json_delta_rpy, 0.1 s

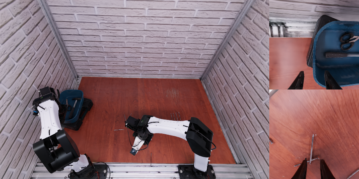R 165 4 41, 0 -2 -100, 52 85 -2, 22. L 249 483 166, 13 21 -97, 99 2 13, 36. Camera -106 74 887, 63 -2 -78, 0 -100 3

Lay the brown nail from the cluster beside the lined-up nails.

{"right": {"position": {"x": -0.5, "y": -0.3, "z": -9.2}, "rotation": {"roll": 0.1, "pitch": -0.1, "yaw": -2.7}, "grip": 0.31}}
